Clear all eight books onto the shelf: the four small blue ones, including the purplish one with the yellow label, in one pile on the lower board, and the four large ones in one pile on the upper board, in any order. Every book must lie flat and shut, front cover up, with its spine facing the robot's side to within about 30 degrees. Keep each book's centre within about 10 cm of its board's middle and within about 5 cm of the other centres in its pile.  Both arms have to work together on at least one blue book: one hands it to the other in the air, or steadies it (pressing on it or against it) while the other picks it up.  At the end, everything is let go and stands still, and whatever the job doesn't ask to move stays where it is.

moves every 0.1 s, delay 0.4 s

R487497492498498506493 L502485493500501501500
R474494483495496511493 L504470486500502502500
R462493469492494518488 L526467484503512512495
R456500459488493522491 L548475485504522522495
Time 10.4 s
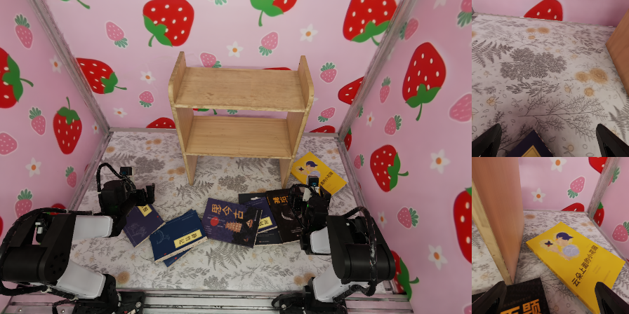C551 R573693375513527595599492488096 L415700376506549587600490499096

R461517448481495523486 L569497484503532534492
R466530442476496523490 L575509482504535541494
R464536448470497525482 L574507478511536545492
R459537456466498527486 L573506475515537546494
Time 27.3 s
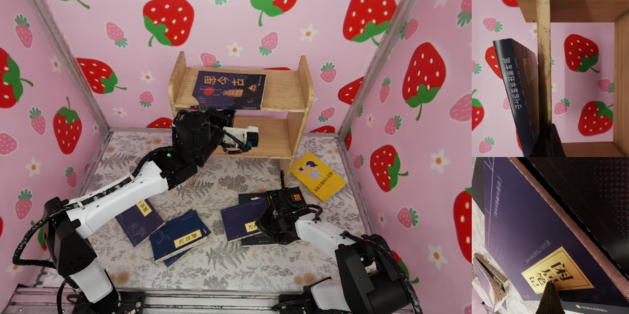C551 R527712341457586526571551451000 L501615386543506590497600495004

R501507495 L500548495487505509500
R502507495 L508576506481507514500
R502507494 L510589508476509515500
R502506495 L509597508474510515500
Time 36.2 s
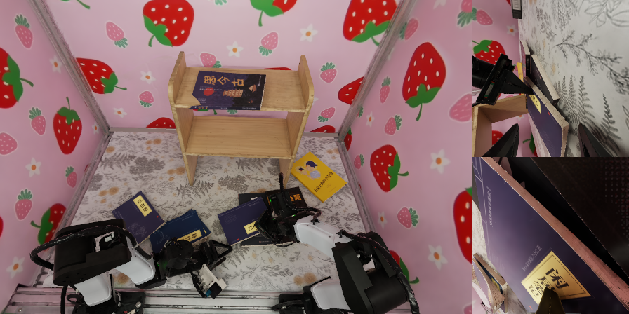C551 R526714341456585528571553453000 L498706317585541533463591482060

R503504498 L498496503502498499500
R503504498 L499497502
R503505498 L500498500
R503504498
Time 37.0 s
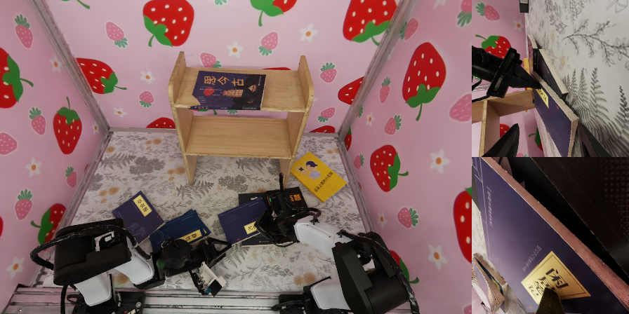C551 R526714341456585528571553453000 L498705319585538537465592484060

R503505498
R503505498 L500502499
R503505498 L500502499
R503505498 L500502499
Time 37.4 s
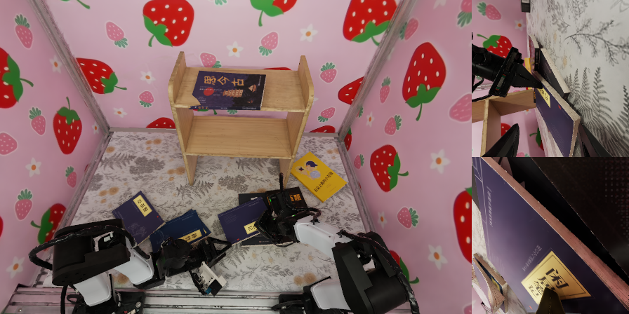C551 R526714341456585528571553453000 L498704319585537537466593484060

R503504498
R503505498
R503505498
R503505498
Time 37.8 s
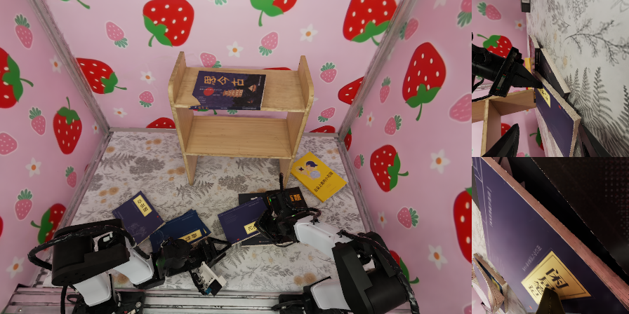C551 R526714341456585528571553453000 L498704319585538537466593484060

R503505498 L500503512498499504492
R503505498 L500506523496497508492
R503505498 L498504536493496513484
R503505498 L495504539491497516488
R503505498 L485505536487498518482
R503505498 L477509529483499520488
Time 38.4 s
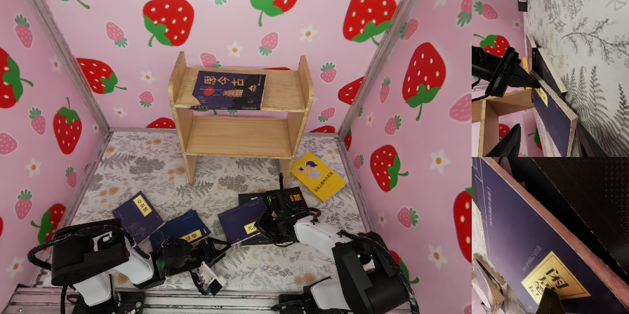C551 R526714341456585528571553453000 L497705320584540538464592483055

R503505498 L474510524480499521484
R503505498 L476506521478499520489
R503505498 L489507527477496520487
R503505498 L501511532475492520492
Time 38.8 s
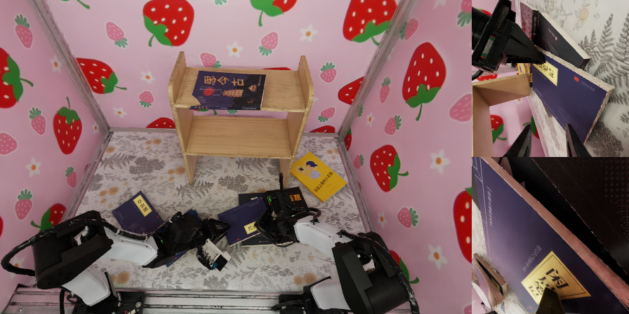C551 R526714341456585528571553453000 L496701336576550543457587475032

R503505498 L508519534475490521492
R503505498 L504528531474487522500
R503505498 L494530524477486522492
R503505498 L489526520480486520500
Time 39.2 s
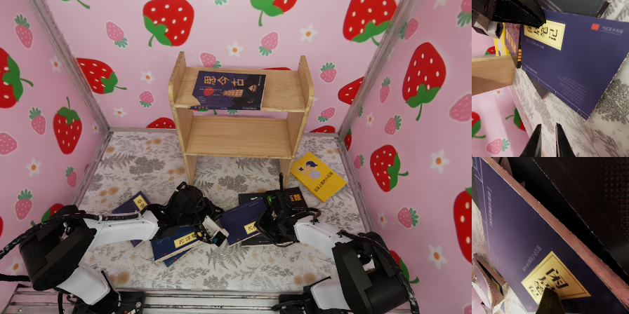C551 R526714341456585528571553453000 L493696350564566539447575460014

R503505498 L486533508484490515500
R503505498 L485542500488493511500
R503505498 L485546494491496508500
R503505498 L489545494494497505500
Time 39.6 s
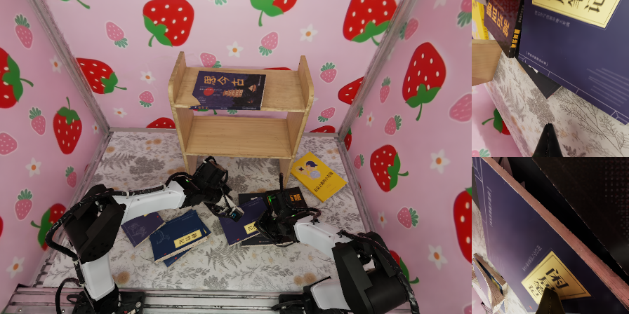C551 R526714341456585528571553453000 L500697363548582532441557443000

R503505498 L493538496496498503500
R503505498 L496531500497498502500
R503505498 L498523502
R503504498 L498519501
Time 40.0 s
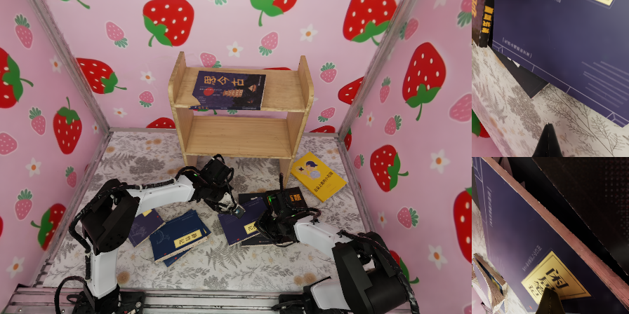C551 R526714341456585528571553453000 L498705365539588527440546435000

R503505498 L498517496497499501500
R503505498 L499516491497500501500
R503505498 L499516489497501502500
R503505498 L501514489497501501500
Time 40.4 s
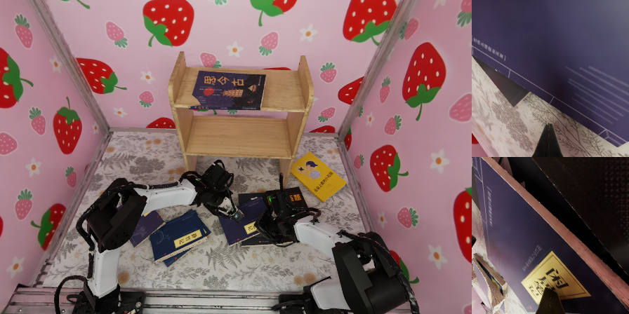C551 R526714341456585528571553453000 L497711364537589527440545434000

R503505498 L496511482497502501500
R503505498 L490510474498502501500
R503504498 L485508466498503501500
R503505498 L487502462497504500500
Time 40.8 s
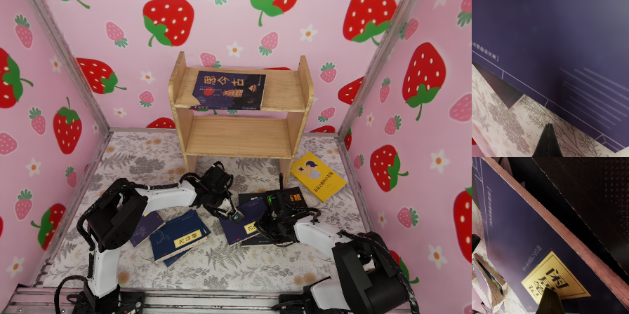C551 R526714341456585529571553453000 L497712364537589526439545434000

R504505498 L490504456496506501500
R504505498 L493508453495508501500
R504505499 L495511448493509502500
R504505499 L494512451493509502500
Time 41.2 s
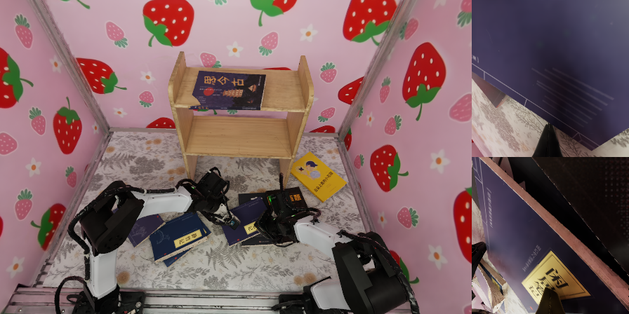C551 R526714341455585528571553453000 L493713359537588528439546435000

R504505499 L495511453494509502500
R504504499 L496511453494509502500
R504504499 L500511453494510502500
R504504499 L503510455494511502500
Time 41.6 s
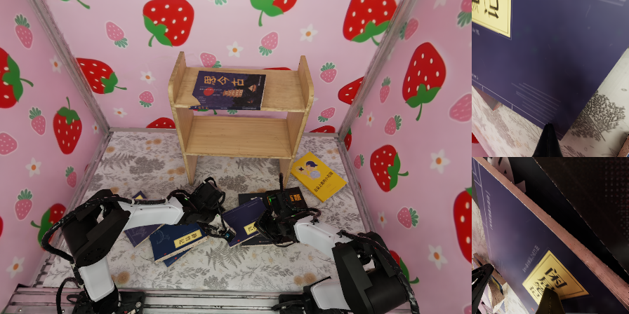C551 R526714341455585528571553453000 L491712347540588527435548440000

R504505498 L507505460495511501500
R504504499 L510501463497511500500
R504504499 L513501463497511500500
R504505498 L513502463497512500500
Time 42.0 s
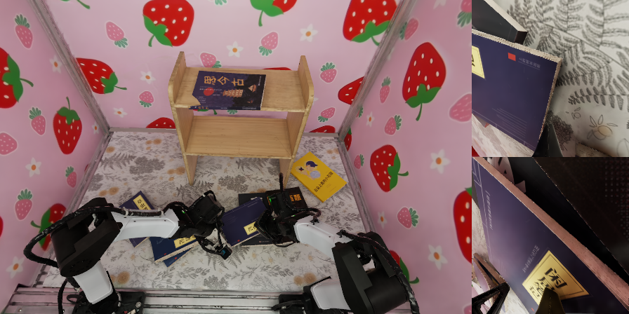C551 R526714341455585528571553453000 L491715335540589521429544446000

R504504499 L516502465497511500500
R504504498 L517502467497511500500
R504504498 L521502469497511500500
R504505499 L524502472497510501500
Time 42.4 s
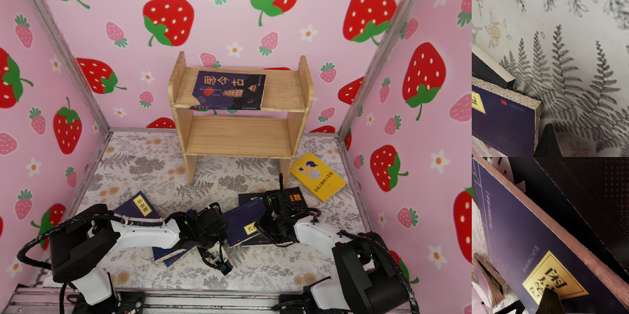C551 R526714341455585528571553453000 L495714326542589517424544453000

R504505498 L519502482497507501500
R504505498 L509505489496504502500
R504505499 L500507493496502502500
R504505499 L498508494496501503500
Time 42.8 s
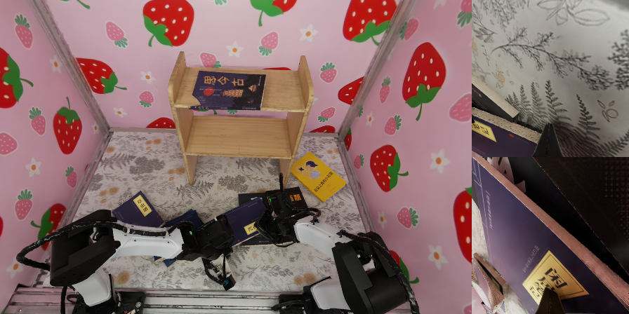C551 R526714341455585528571553453000 L501714316544589512419545462000

R504504498 L499508495496501502500
R504504499 L499508495496501502500
R504505498 L499506496497501502500
R504505499 L500503497
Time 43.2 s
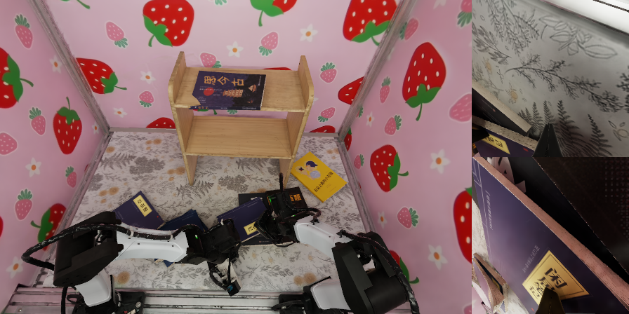C551 R526714341455585528571553453000 L504713314545589510418546466000

R504505498
R504505498
R504505499
R504504499
